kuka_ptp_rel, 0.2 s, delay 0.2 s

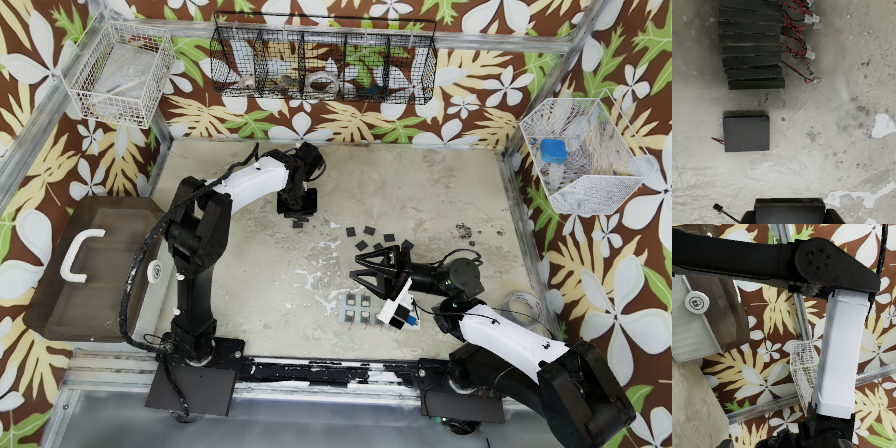R joints 34 57 13 62 -53 -61, 136 -42 274, 0 99 17, 26 -16 95, 43. L joints -28 114 88 -54 1 -35, 368 113 78, 13 -9 -99, 12 -99 10, 28. Camera -169 -16 926, 52 3 -85, 9 -100 2

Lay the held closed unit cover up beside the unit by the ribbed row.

R: GRIP(43.5)
L: PTP_REL {A1 -0.04, A2 0.06, A3 0.11, A4 -0.18, A5 0.02, A6 0.01}
L: GRIP(14.6)
